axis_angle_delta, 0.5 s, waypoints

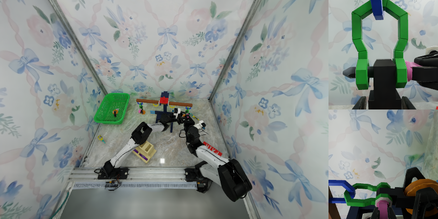R 342 -231 236, 100 -4 0, 0 -3 -100, 9. L 380 -247 192, -4 -93 37, -100 4 -1, 40. Camera -121 -56 898, 63 0 -78, 0 -100 0

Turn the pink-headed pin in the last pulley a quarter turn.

right position: 0.1 0.0 0.3; rotation: -0.67 -0.16 -0.72 0.1; gripper: 4.2
left position: 0.2 2.0 -2.0; rotation: -0.72 -0.70 -0.06 0.1; gripper: 4.2
